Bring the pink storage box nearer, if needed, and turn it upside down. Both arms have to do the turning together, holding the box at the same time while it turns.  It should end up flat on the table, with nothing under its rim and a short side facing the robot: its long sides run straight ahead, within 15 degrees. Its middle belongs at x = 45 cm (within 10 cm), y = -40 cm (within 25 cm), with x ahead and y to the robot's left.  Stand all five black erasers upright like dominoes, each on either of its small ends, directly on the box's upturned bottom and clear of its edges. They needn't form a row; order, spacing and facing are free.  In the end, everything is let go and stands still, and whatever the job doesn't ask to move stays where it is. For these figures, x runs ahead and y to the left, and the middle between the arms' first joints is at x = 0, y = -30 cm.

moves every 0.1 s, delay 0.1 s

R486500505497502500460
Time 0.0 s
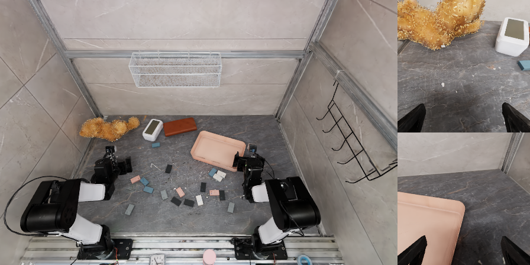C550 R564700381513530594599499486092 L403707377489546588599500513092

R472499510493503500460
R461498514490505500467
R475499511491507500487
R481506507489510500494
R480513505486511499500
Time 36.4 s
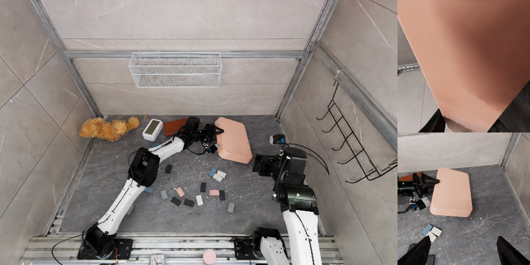C550 R567656350498553585600505499082 L535698415593526527473596498040

R502524494490500497500 L500495500
R501524493490500499500 L500495500
R500523493490501499500 L500495500
R500524493490501500500 L500496500
R500522494491501500500 L500496500
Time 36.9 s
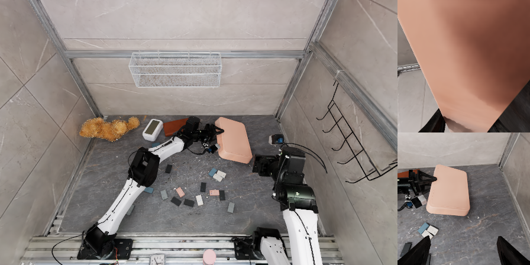C550 R568658350500554584600502499082 L535698415593526527474596499040

R500518495493500500500 L500496500
R500511496495500500500 L500496500
R500504498 L500496500
L500496500
L500496500
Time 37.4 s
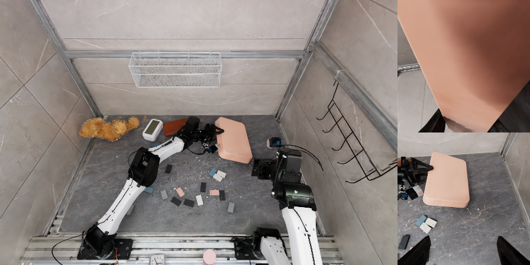C550 R568663348500561579600502498082 L535698415593526527474596499040

R500498501 L500497500
R500498501 L500496500
R500498501 L500496500
R500498501 L500497500
R500498501 L500498500
R500498501
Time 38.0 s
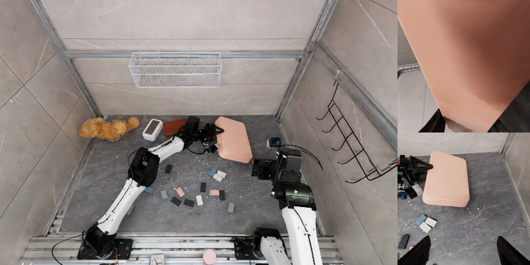C550 R568663348500561579600501498082 L535697416593525527474597499040

R500498501
R500498501
R500498501
R499498501
R500497501
R500498501
R500498501
R500497501
R500497500 L501503494498501503522
R500497500 L502503487496502504522
R500498500 L499513486495501506520
R500497500 L496527486493501508500
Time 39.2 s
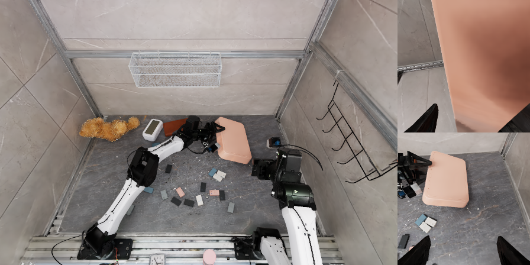C550 R568663348500561579600501498082 L535695415593525527474597500061

R500498500 L494542491492500509500
R500498500 L492554495490499510500
L492556496490498510500
L493557497490498510500
L493556498491498509500
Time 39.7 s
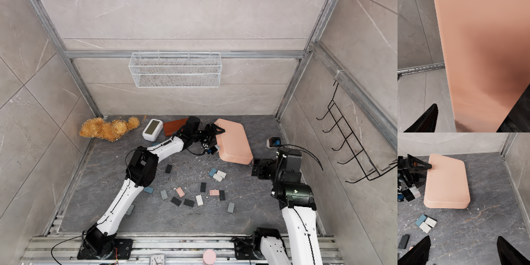C550 R568663348500561579600501498082 L534697412592528525471596498062

L493555498491498508500
L491553499491498508500
L489553498491498508500
L483550498491498507500
L478546497491498507500
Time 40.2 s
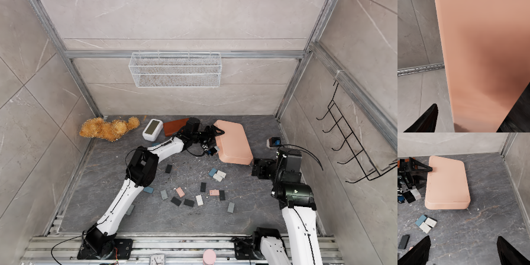C550 R568663348500561579600501498082 L534700411592531525469595496062

L471536499491497505500
L467519502492497503500
L467498504492496500500
L469486504490496498500
L474482501486490498500
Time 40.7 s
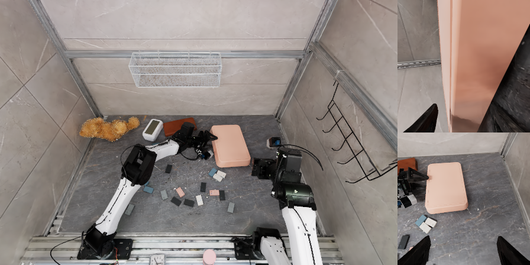C550 R568663348500561579600501498082 L524708410590537525466593486062

L478488498482485499500
L478499494478480501500
L476508495476476503500
L473514495475474504500
L472516495475473504500
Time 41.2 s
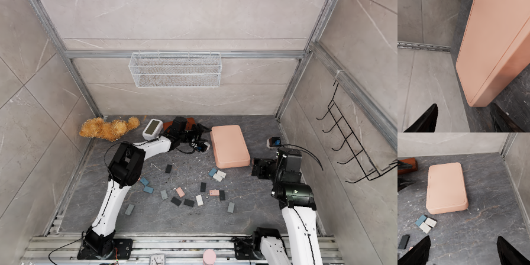C550 R568663348500561579600501498082 L516694409586536535475591468062

L472519493475473504500
L471521491475473504500
L469524490474473505500
L468527489474473505500
L467528488474473505500
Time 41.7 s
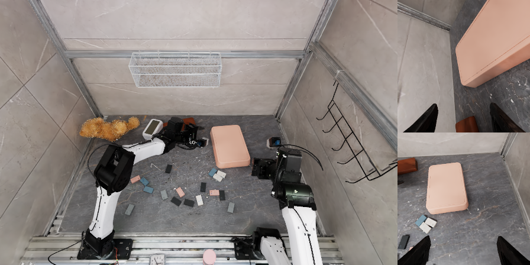C550 R568663348500561579600501498082 L507689406575543550490583445062

L466530486473473506500
L467532486474474506500
L469533487476476506500
L471535487478479506500
L477536490482485507500
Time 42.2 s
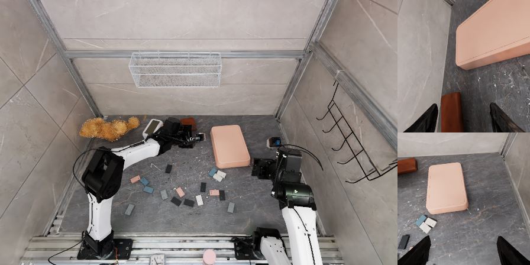C550 R568663348500561579600501498082 L498686403562552559509570429062

L480535490484487507500
L482534490485489507500
L482531489485489507500
L481529488486489507500
L481529488486489507500
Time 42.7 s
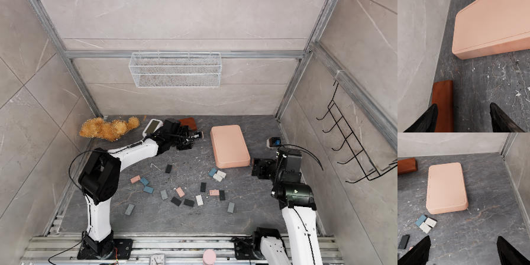C550 R568663348500561579600501498082 L494688401554559560518562424062

L482529489487490507500
L485530490488492507500
L487531491490494507500
L489531492491496507500
L490529492492496507500
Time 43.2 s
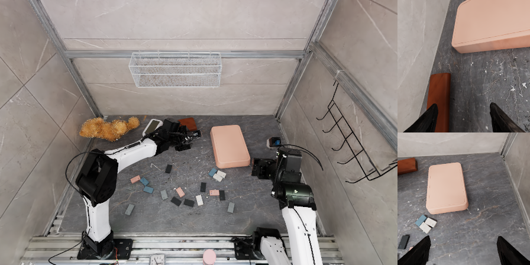C550 R568663348500561579600501498082 L491688400550562561523558422062

L491528493492497507500
L491528493492497507500
L492525494493498506500
L494521496495498504500
L497517498496499503500
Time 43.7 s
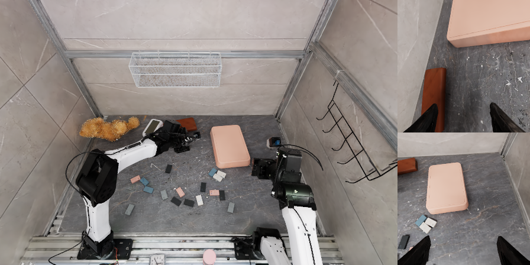C550 R568663348500561579600501498082 L490691398546566559523555420062

L499512499497500502500
L501508501
L502506501
L502503502
L502498502
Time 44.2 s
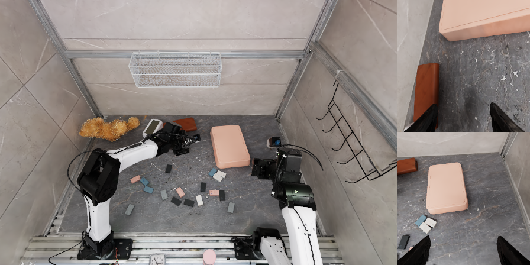C550 R568663348500561579600501498082 L489695397544570557522553418062

L502495502
L502495502
L502495502
L502495502
L502496502
L502497501
L501498501
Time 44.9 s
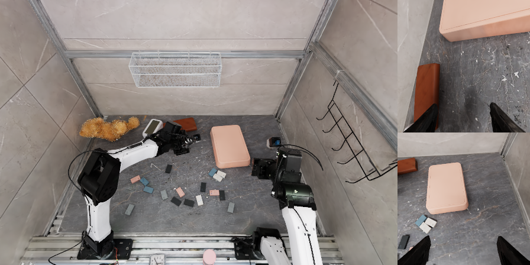C550 R568663348500561579600501498082 L489695398544569557522553418062

hold
hold
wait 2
R488507501494501501462 L495501496495494500482
R477514501488501501462 L490502492490487501482
R469519500482502502480 L484504488486481501490
